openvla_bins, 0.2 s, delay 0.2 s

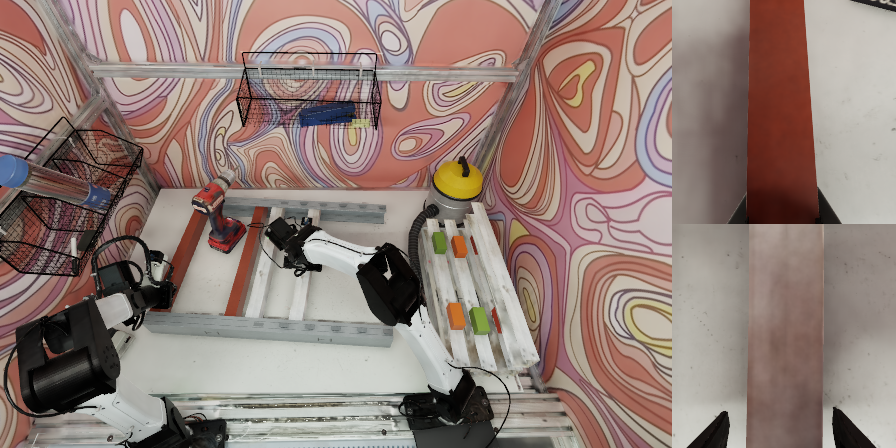R -91 110 981, 0 21 98, 100 9 -2, 62. L -474 183 924, 3 -1 100, 100 5 -3, 30. Camera 872, 1 -63 -77

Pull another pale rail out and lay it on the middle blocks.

128 128 128 128 128 128 0 128 128 128 128 128 128 0
